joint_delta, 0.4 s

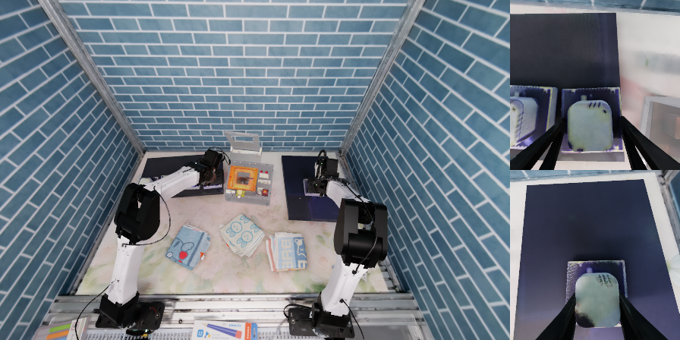R joints -7 115 78 -18 -2 -4, 500 -359 63, 57 -2 -82, -3 -100 0, 50. L joints -24 134 106 -34 -18 -28, 535 127 51, 55 9 -83, 16 -99 -1, 75. Camera -30 -91 800, 64 1 -77, 3 -100 1

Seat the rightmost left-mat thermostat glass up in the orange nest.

R499504504487498496466 L500500503500501503495
